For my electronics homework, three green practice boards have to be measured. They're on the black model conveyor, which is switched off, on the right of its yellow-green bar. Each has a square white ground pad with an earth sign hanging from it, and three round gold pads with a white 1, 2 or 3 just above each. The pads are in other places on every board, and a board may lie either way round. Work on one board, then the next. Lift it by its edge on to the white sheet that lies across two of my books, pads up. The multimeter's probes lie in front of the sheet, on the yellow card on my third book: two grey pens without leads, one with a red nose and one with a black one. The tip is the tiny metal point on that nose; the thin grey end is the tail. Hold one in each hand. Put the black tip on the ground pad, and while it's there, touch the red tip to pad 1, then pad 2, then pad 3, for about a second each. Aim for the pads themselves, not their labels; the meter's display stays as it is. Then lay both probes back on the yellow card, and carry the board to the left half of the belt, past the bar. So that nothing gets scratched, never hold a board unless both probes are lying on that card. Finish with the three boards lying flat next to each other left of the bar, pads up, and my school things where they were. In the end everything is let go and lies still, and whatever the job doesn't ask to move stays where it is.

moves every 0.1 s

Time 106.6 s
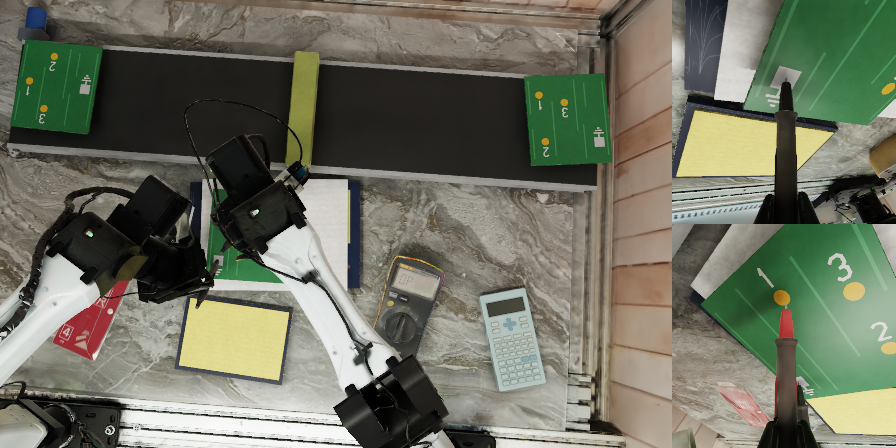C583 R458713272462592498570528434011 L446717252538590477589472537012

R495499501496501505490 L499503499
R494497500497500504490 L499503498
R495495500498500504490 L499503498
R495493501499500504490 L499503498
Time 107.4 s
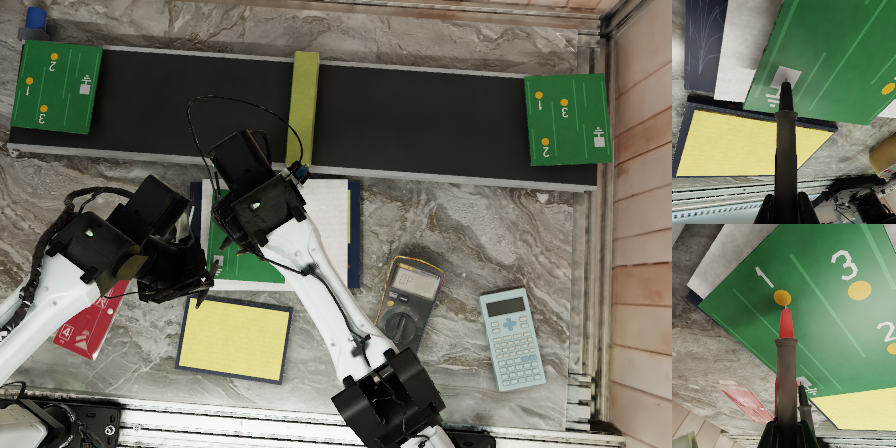C583 R457714273460591495568527432011 L446717252538590477589472537012

R498496500 L499503498
R499497500 L499503498
R499498500 L499503499
R499498500 L499503498
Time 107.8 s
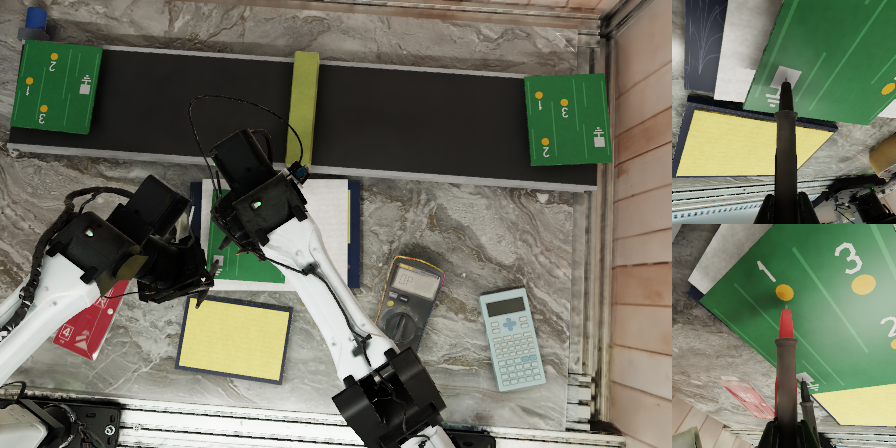C583 R456713272458591494568527432011 L446717252538590477589472537012

L499503498
L499503498
L499503498
L499503499
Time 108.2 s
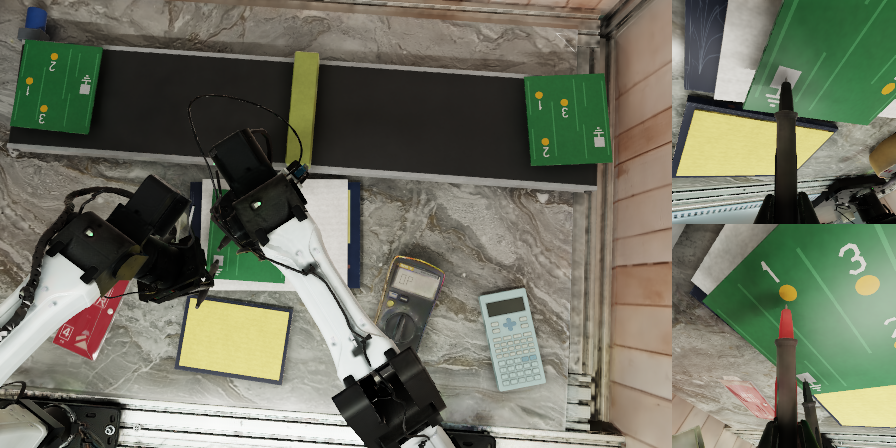C583 R456713273458590495568528432011 L446717252538590477589472537012

L499503499
L499503498
R501499499 L499503498
R501499499 L499503499
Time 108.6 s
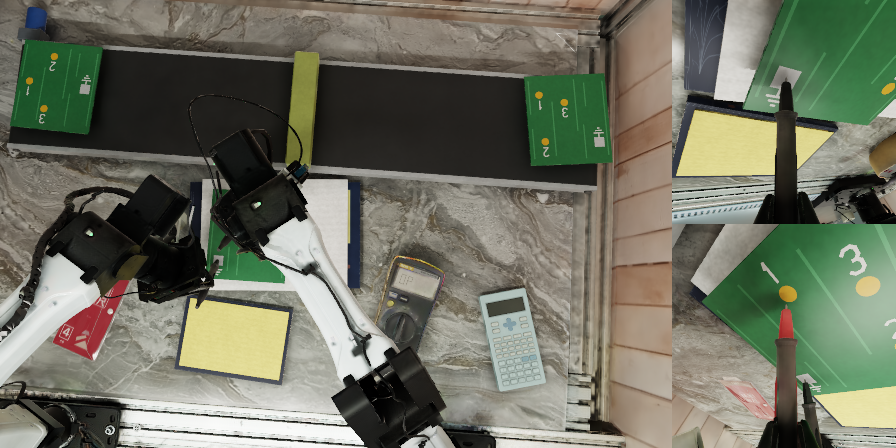C583 R456713273458590495568528432011 L446717252538590477589472537012

R501498499 L499503498
R501498499 L499503498
R501498499 L499503498
R500497500 L499503499
R500498500 L499503499
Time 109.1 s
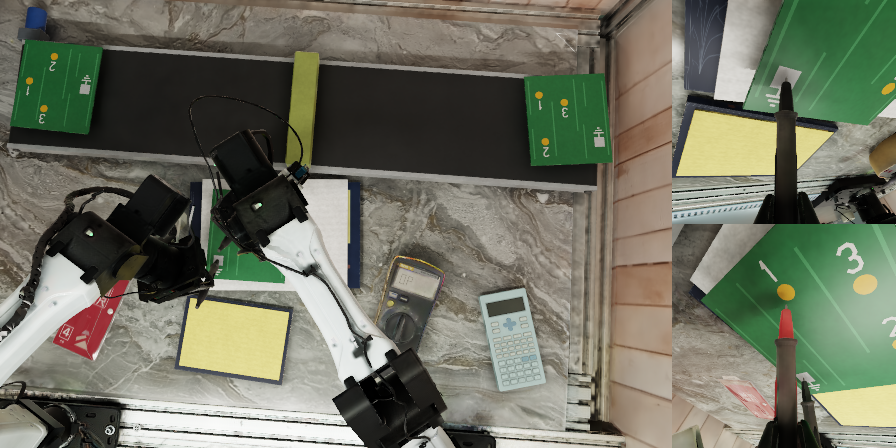C583 R456713272458590495568528432011 L446717252538590477589472537012

L499503499
L499503498
L499503499
R500501503 L499503499
R501502505501500499490 L499503498
R500504504 L499503499
R500506504 L499503499
R500507504500500498490 L499503499
R500509504 L499503498
R500510503 L499503499
R500512503499500497490 L499503499
R500511503 L499503499
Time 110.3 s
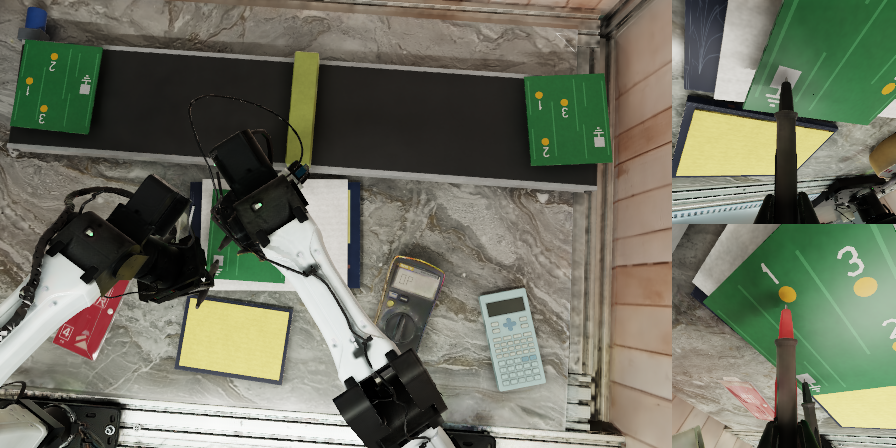C583 R457713273458591496568528432011 L446717252538590477589472537012

R500511503 L499503499
R500511503 L499503499
R500511503 L499503499
R500511503 L499503498
R500510503 L499503499
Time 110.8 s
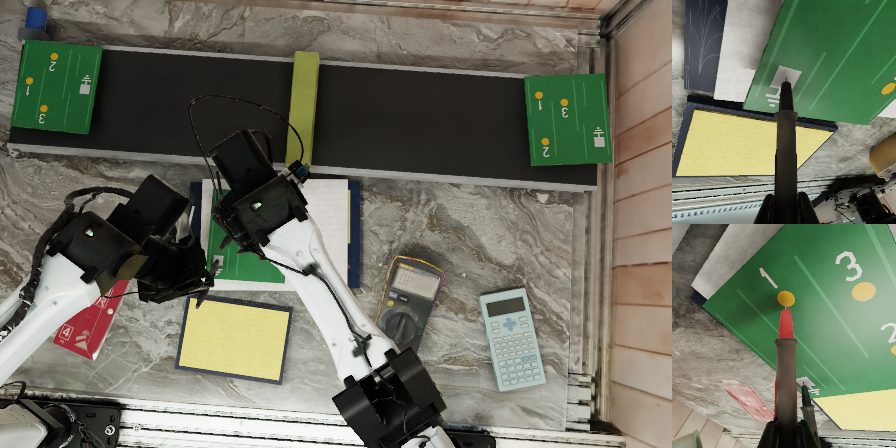C583 R457714273459591496568528432011 L446717252538589477589472537012

R500509502 L499503499
R500504501 L499503499
R500503501 L499503499
R500503501 L499503499
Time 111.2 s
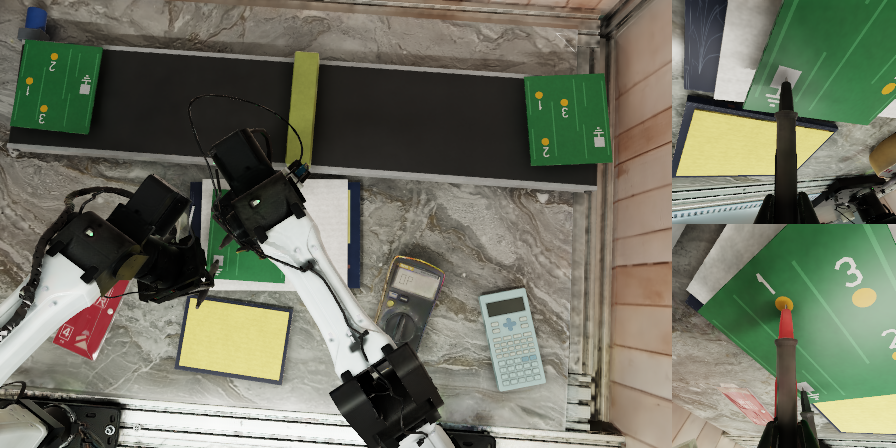C583 R457715273460591495568526432011 L446717252538589477589472537012

R500503501 L499503499
R500503500 L499503499
R499503500 L499503499
R499503500 L499503499
R500503501 L499503499
R500503501 L499503499
R500502500 L499503499
R499502500 L499503499
R500502500 L499503499
R500502500 L499503499
R500496501501500501490 L499503499
R500489501502500502490 L499503499
R501485498503500502490 L499503499
R502480496504500503490 L499503499
R507479486505500503490 L499503499
R512478477505500503490 L499503499
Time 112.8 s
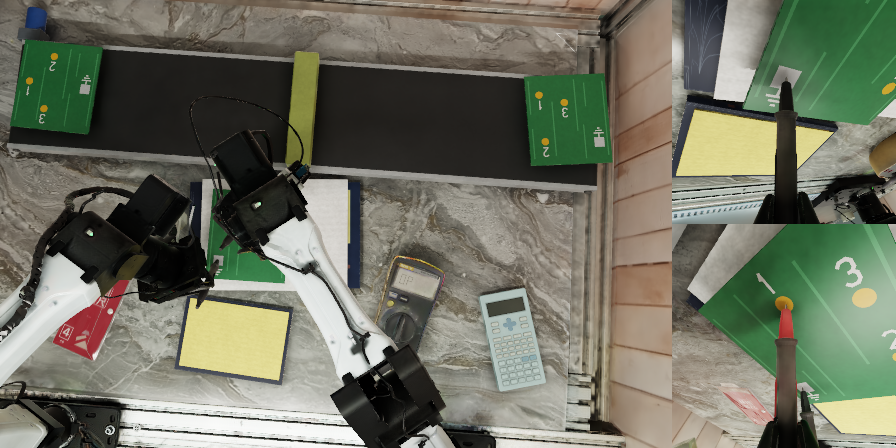C583 R457715272459591497568528432011 L446717252538589477589472537012

R517479467504500503490 L499503499
R519480466503501502490 L499503499
R515481469503501503490 L499503499
R509480479503500503490 L499503499
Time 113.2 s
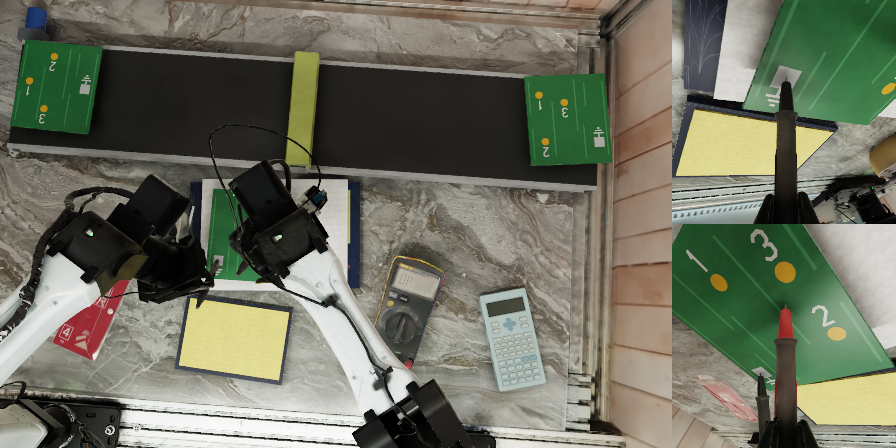C583 R463715263459591496568527432011 L446717252538589477589472537012

R506482483503500503490 L499503499
R504483484503500503490 L499503499
R506485481503500502490 L499503499
R506484481 L499503499
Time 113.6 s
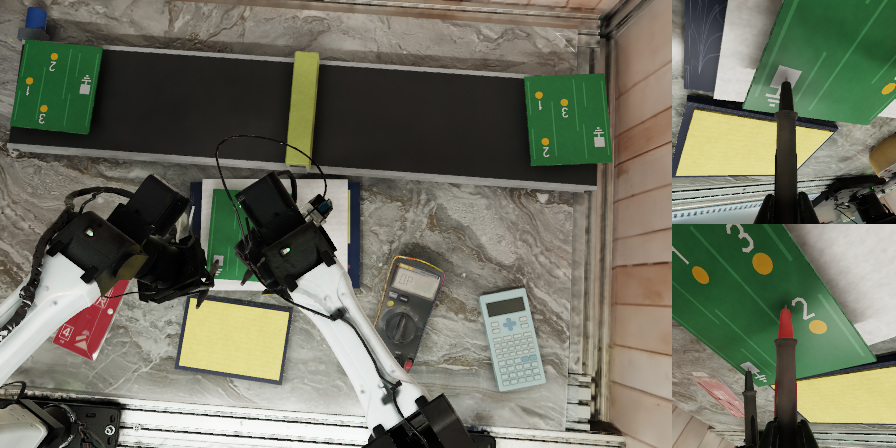C583 R465715260459591497568528432011 L446717252538589477589472537012

R505485482 L499503499
R504485485 L499503499
R504487485500500501490 L499503499
R504489485 L499503499
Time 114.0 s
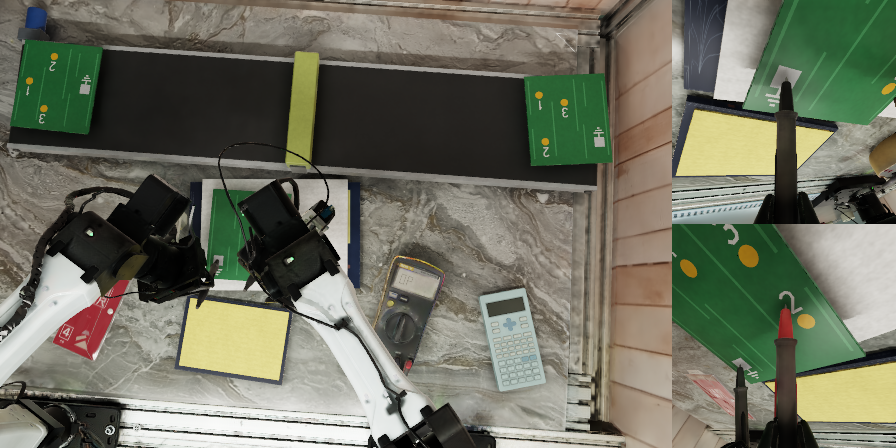C583 R466715259459591498568529432011 L446717252538589477589472537012

R505490485 L499503499
R504490485 L499503499
R504490485 L499503499
R504490485 L499503499
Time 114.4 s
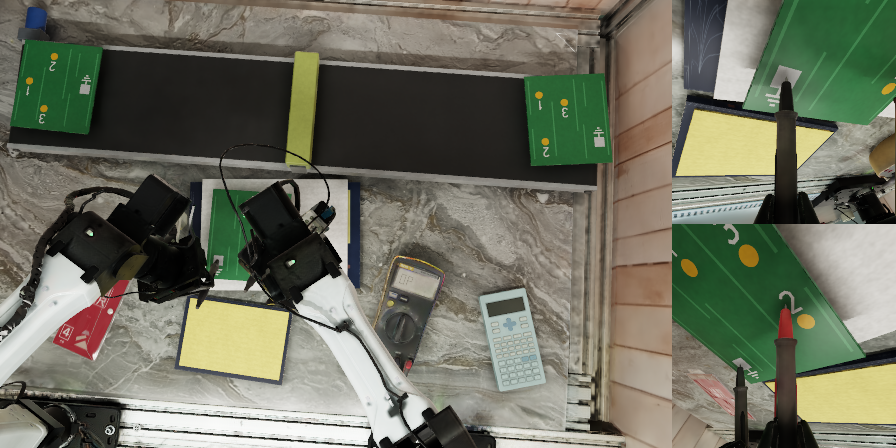C583 R466715258458591499567530433011 L446717252538589477589472537012

R504490485 L499503499
R504490485 L499503499
R504490485 L499503499
R503490487 L499503499
R502491493 L499503499
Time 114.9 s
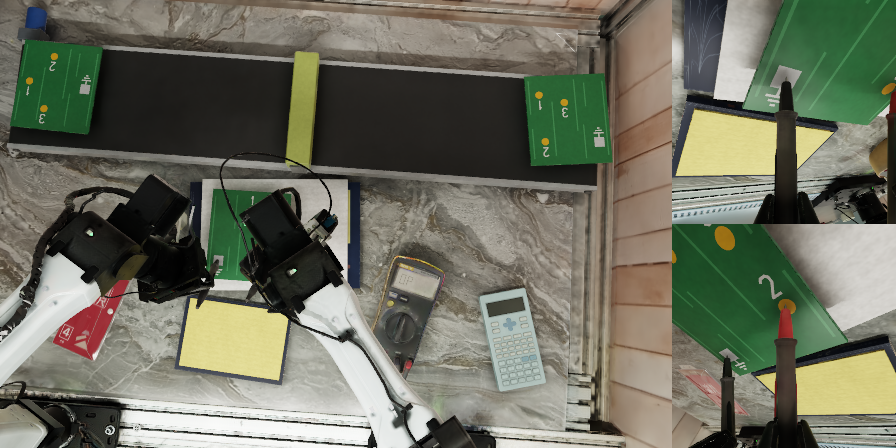C583 R467714255459591497568528432011 L446717252538589477588472537012

R500493499 L499503499
R500496501 L499503499
R499499502 L499503499
R499499502 L499503499
R499499502 L499503499
R499499502 L499503499
R499499502 L499503499
R499499502 L499503499
R499499502 L499503499
R499499502 L499503499
R499499502 L499503499
R499499502 L499503499
R499499502 L499503499
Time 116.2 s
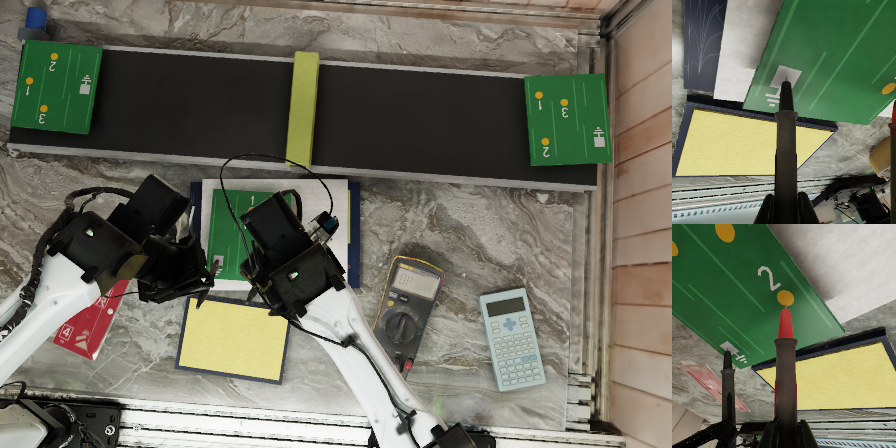C583 R467713254458591497567529432011 L446717252538589477588472537012

R499499502 L499503499
R499499502 L499503499
R499499501 L499503499
L499503499
R498501502 L499503499
R498504502499500500490 L499503499
R498506502 L499503499
R498508501498500499490 L499503499
R498510501497500499490 L499503499
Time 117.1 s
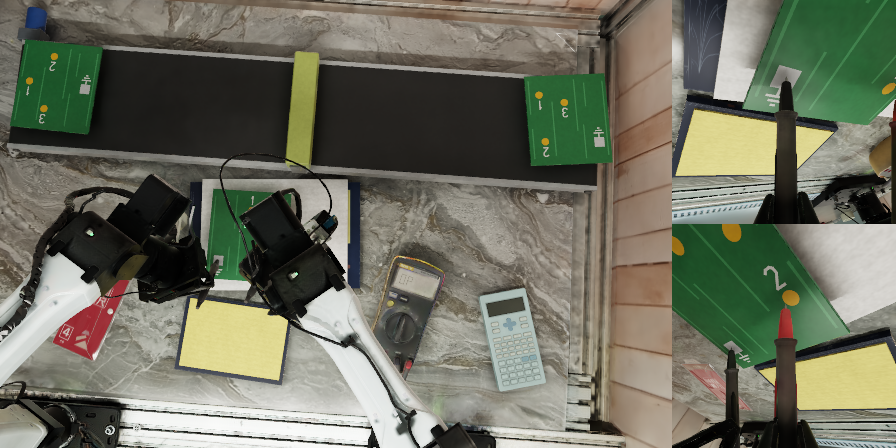C583 R467713255458591497567529432011 L446717252538589477588472537012

R499512500496500498490 L499503499
R499511501497500498490 L499503499
R499508501 L499503499
R500506501 L499503499
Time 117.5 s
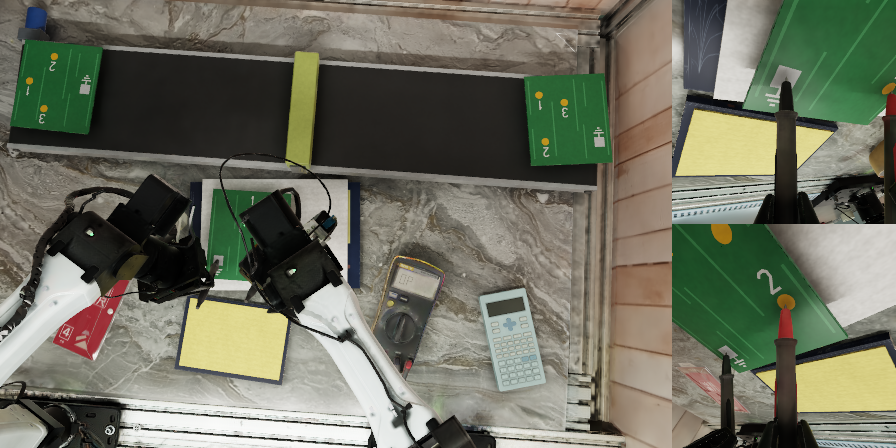C583 R466714255458591496568528432011 L446717252538589477588472537012

R500505501 L499503499
R500506501 L499503499
R500506500 L499503499
R500505500 L499503499
R500504500 L499503499
R500503500 L499503499
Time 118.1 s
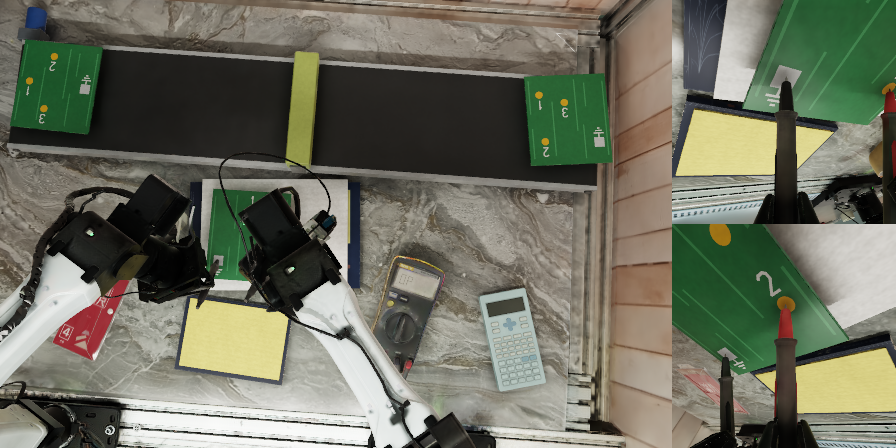C583 R466715255459591495568527432011 L446717252538589477588472537012

R500503500 L499503499
R500503500 L499503499
R501503500 L499503499
R501503500 L499503499
R501503500 L499503499
R500503500 L499503499
R500503500 L499503499
R500496500501500500490 L499503499
R500489501502500501490 L499503499
R501485502504500502490 L499503499
R501480504505500503490 L499503499
R501479510505500503490 L499503499
R500477516505500503490 L499503499
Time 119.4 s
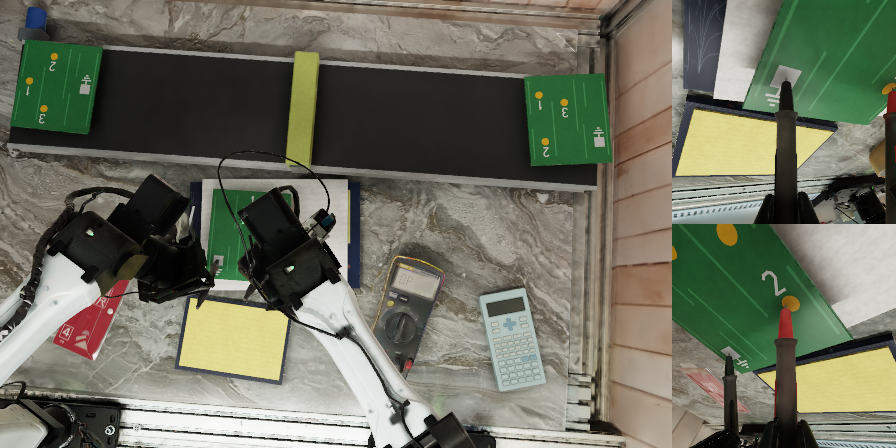C583 R466713256458591497567529432011 L446717252538589477588472537012

R501480521504500503490 L499503499
R503489521 L499503499
R505496515 L499503499
R504497510499498499490 L499503499
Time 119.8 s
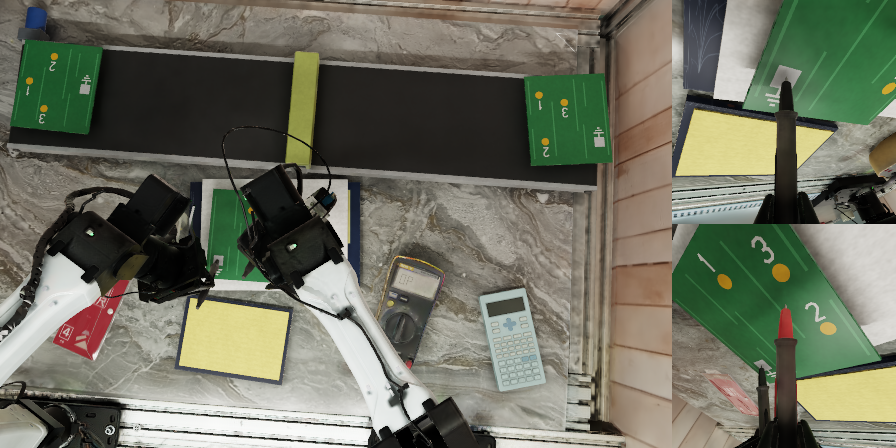C583 R466712264457590499566531432011 L446717252538589477588472537012

R503494506 L499503499
R502492506499498500490 L499503499
R503493505 L499503499
R503493503 L499503499
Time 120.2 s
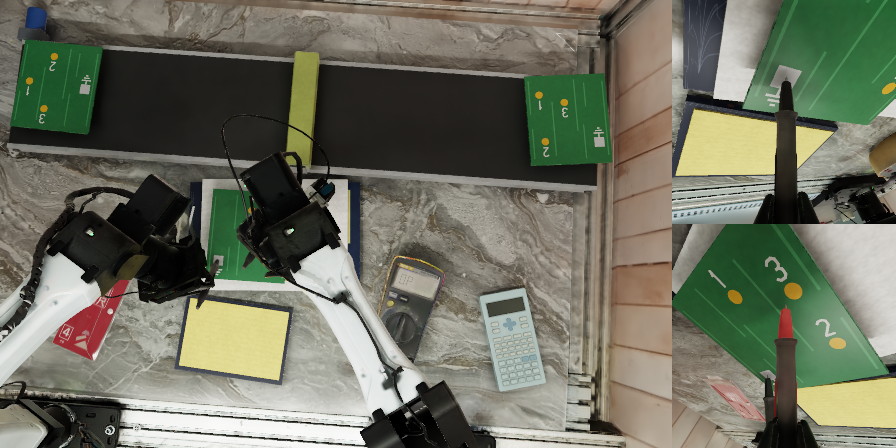C583 R466713267458591498567530432011 L446717252538589477588472537012

R503495501 L499503499
R503496500498499500490 L499503499
R502495500 L499503499
R502493499 L499503499
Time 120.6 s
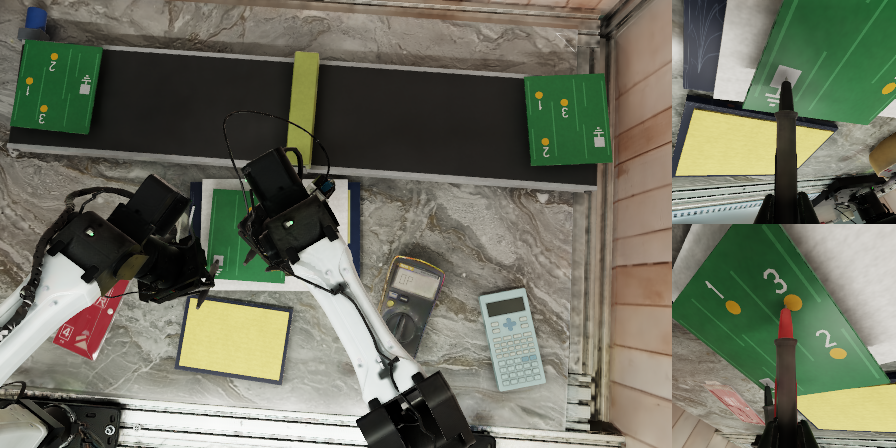C583 R466715268459591497567528432011 L446717252538589477588472537012

R502491497 L499503499
R502490497 L499503499
R502490497 L499503499
R502490497 L499503499
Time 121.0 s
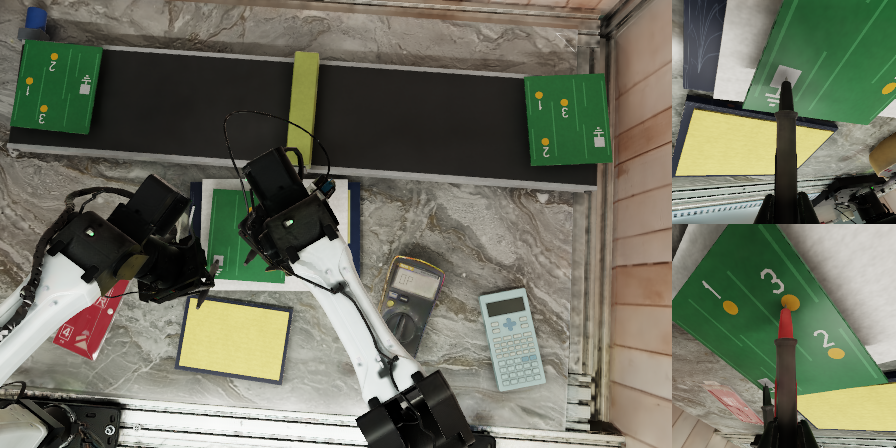C583 R466715268459591496568528432011 L446717252538589477588472537012

R502491498 L499503499
R501492498 L499503499
R501493499 L499503499
R500493499 L499503499
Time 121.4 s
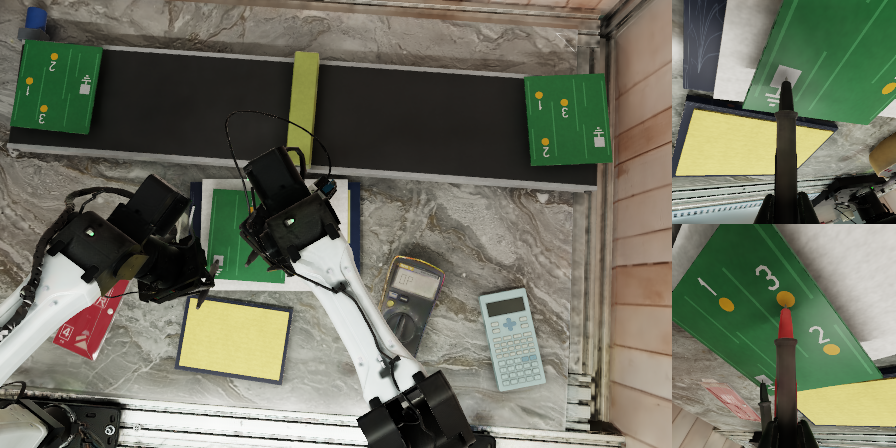C583 R466714267459591495568527432011 L446717252538589477588472537012

R500493500 L499503499
R500493501 L499503499
R500494501 L499503499
R500496501 L499503499
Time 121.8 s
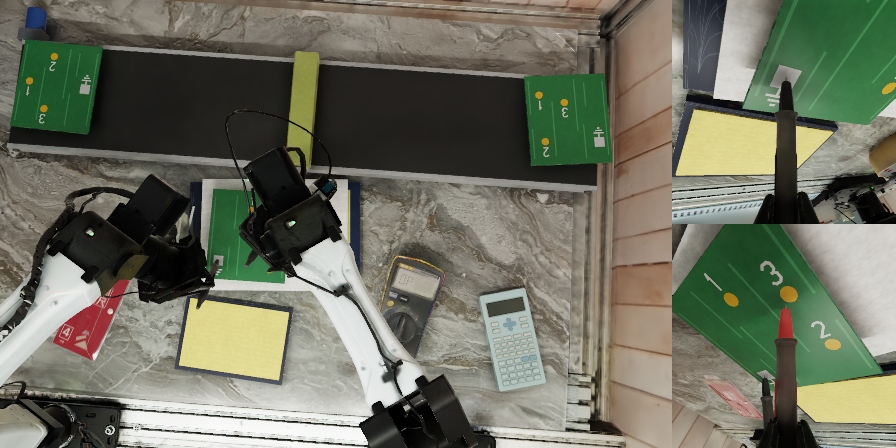C583 R466713267458591496568528432011 L446717252538589477588472537012

L499503499
L499503499
L499503499
L499503499
R500503501 L499503499
R500506502500500499490 L499503499
R500508502 L499503499
R500510502499500498490 L499503499
R500512502 L499503499
R500514502498500498490 L499503499
R500513502498500498490 L499503499
R500513501498500498490 L499503499
R500513502 L499503499
R500513502 L499503499
R500513502498500498490 L499503499
R500513502498500498490 L499503499
R500512501 L499503499
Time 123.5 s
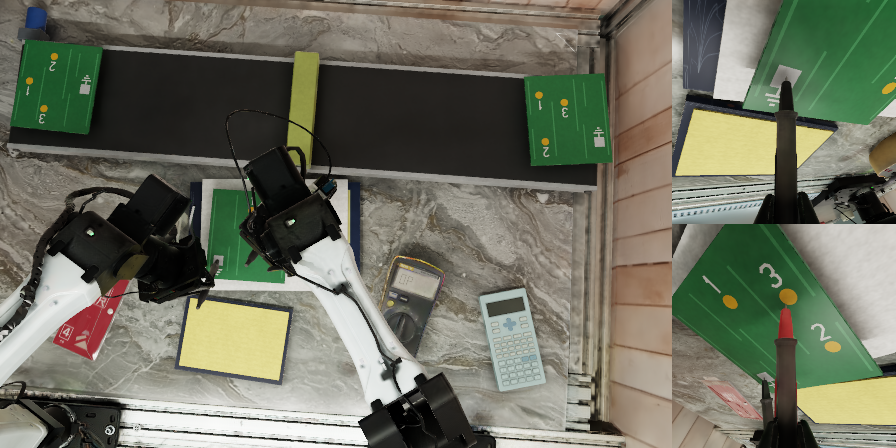C583 R466714267459591495568527432011 L446717252538589477588472537012

R500509501 L499503499
R500504501 L499503499
R500504501 L499503499
R500503501 L499503499
R500503501 L499503499
R500503501 L499503499
R500503501 L499503499
R500503501 L499503499
R500503501 L499503499
R500503501 L499503499
R500503501 L499503499
R500499501501500500490 L499503499
R499495501502500501490 L499503499
R500489501503500502490 L499499499501501501490
R500482501505500502490 L499495500502501500490
R500475501507500503490 L499489500504500499490
R500468501509500504490 L499483500506500497490
R502469495511497503490 L499476500508500496490
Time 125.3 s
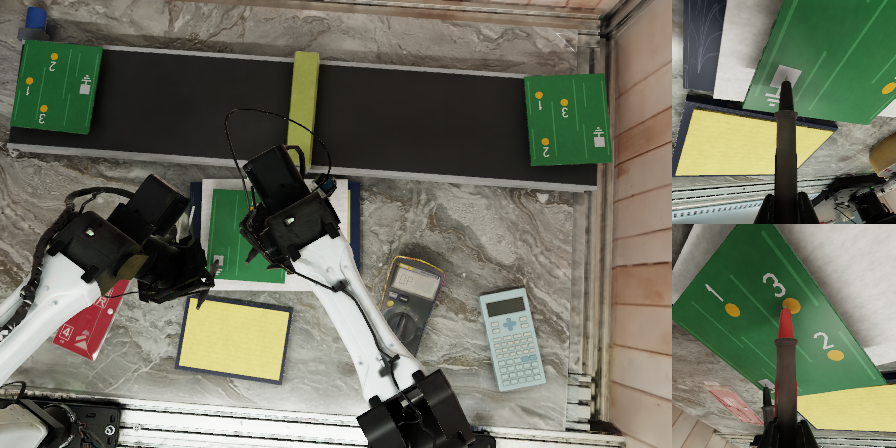C583 R466714269459591498568529432011 L446716252538589477588471537012

R505471486511494501490 L499470500510500494490
R510478474513490497490 L498473496512502496490
R512486466514486494490 L496480491514503499490
R512489461516483492490 L493489486518504502490
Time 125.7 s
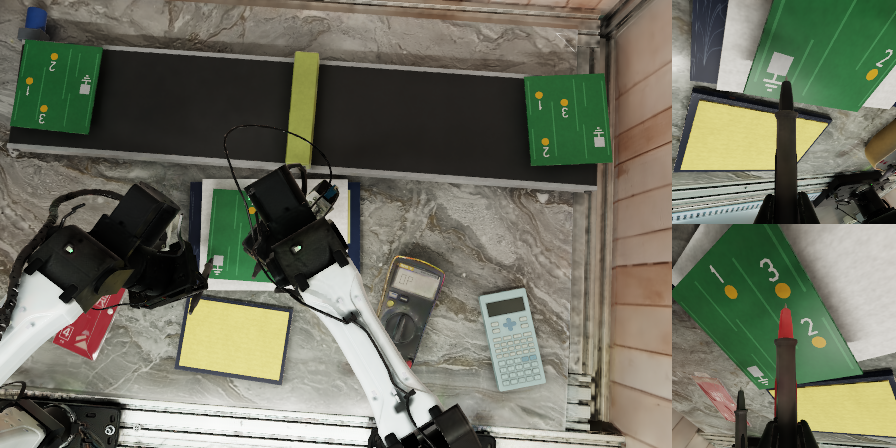C583 R469711263462592504575533442011 L445712250539591484589468533012

R512488462518482492490 L492493483522505504490
R513488465519482492490 L492492484526506504490
R515489466520482492490 L492491488528505504490
R515491467520482492490 L493493491529505503490
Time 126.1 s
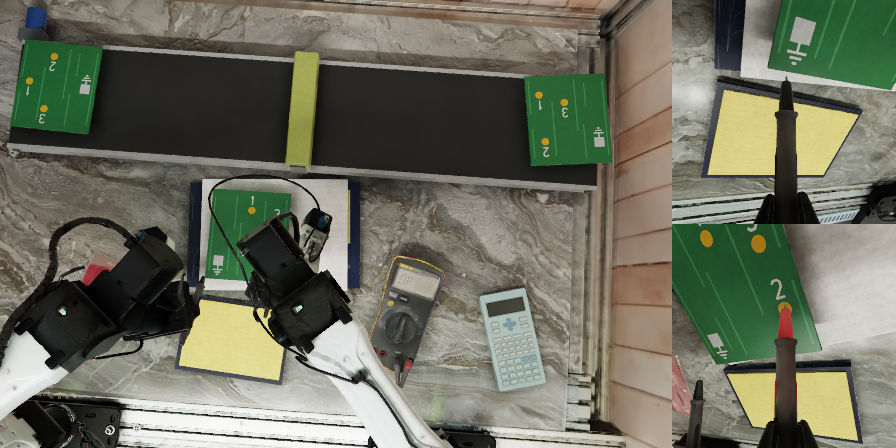C583 R473711251469594511587533463011 L441713241531595498594470518012

R515492468520482491490 L494494493530504503490
R514493470520482491490 L498498495530504502490
R512495472520483492490 L503499498531503501490
R510498474520483492490 L508503501531503500490
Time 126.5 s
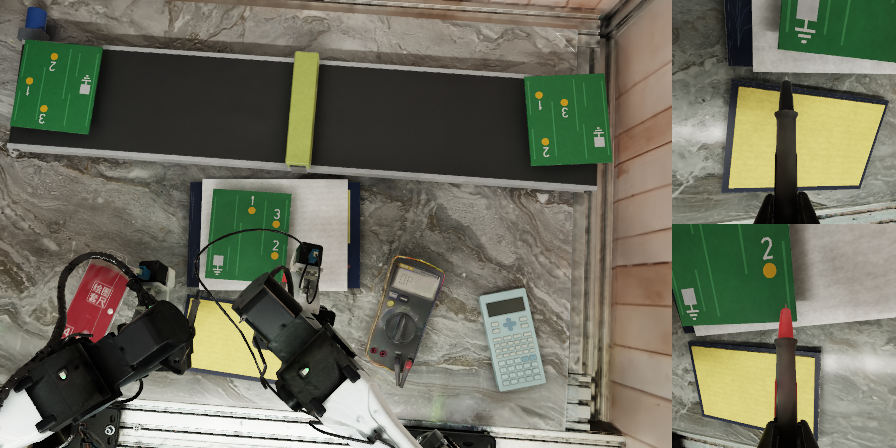C583 R476712240474594522594530486011 L440717234525595517597475502012

R508499477520484493490 L512504503532502499490
R505500480521484493490 L515504505532502497490
R504501482522484494490 L517503506533501495490
R503502483522484494490 L519501507533501494490
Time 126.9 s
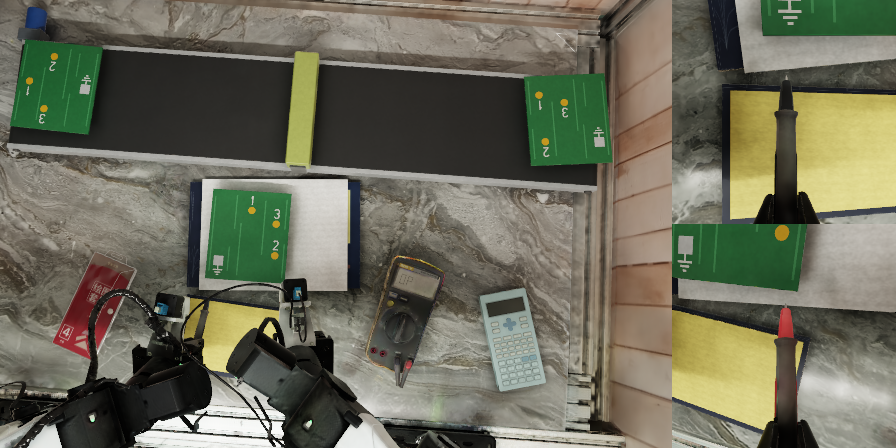C583 R477715231476592532597522510011 L441724230521590538598483486012

R503501484522485495490 L520500506532501493490
R502501485522485495490 L518501508528500494490
R502500487521487496490 L514501509523499495490
R502497493517491498490 L511495511518498494490
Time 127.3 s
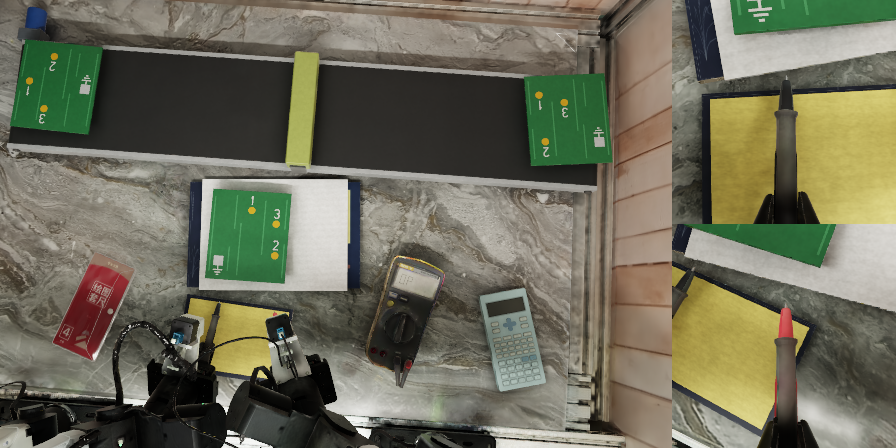C583 R477719224475587543594512531011 L444730229522581554597489477012

R502495496516493499490 L509493510513498495490
R502495497514494499490 L507493509510498495490
R502496495513494499490 L505495507507498497490
R503497495512495499490 L503497505506498498490
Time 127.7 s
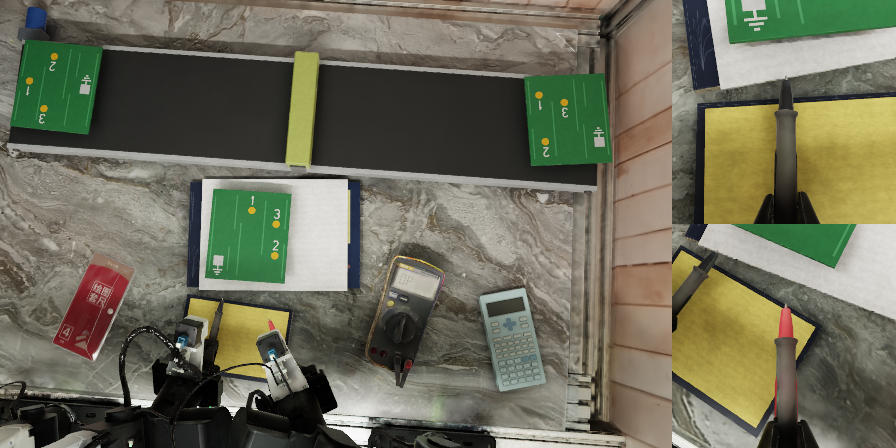C583 R476720221474583549592505540011 L445731230521578559597491477012

R504495498509497500490 L503495505506498497490
R504495498509497501490 L503495505505499497490
R503495498509497501490 L503495505505499497490
R503497495510496500490 L502497505505499498490
